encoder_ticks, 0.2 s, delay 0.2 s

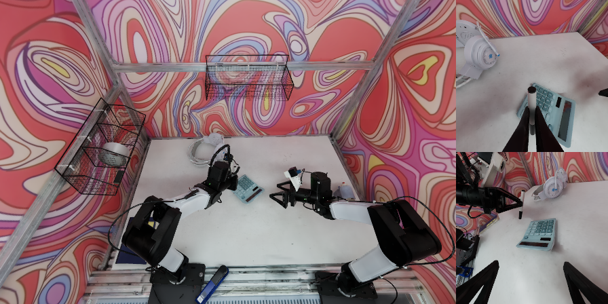R joints 18 95 34 29 -48 4, 319 -75 108, 32 88 -35, 77 -46 -45, 93. L joints -27 88 43 10 0 -12, 380 115 122, 72 -37 -58, -32 -93 19, 10. Camera -106 99 869, 64 5 -77, 6 -100 -1
2255,3126,2434,2377,1507,2090,93,1738,3048,2537,2159,2052,1908,10

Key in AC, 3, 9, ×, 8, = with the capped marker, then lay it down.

2255,3126,2434,2377,1507,2090,93,1724,3115,2734,1645,2038,1791,0
